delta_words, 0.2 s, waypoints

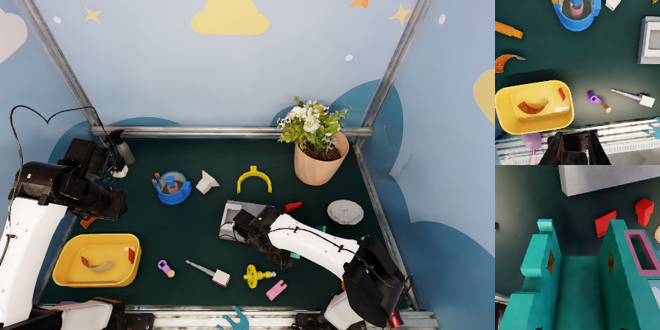R 133 777 324, 46 83 30, 17 -42 89, 74. L -330 601 342, 4 95 31, 99 0 -13, 25. Camera 898, 0 77 63, 100 0 0

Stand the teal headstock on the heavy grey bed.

R left 18 up 31 away 20 tipaway 14 cw 7 tipleft 7 close 41 L right 0 tipaway 0 open 1
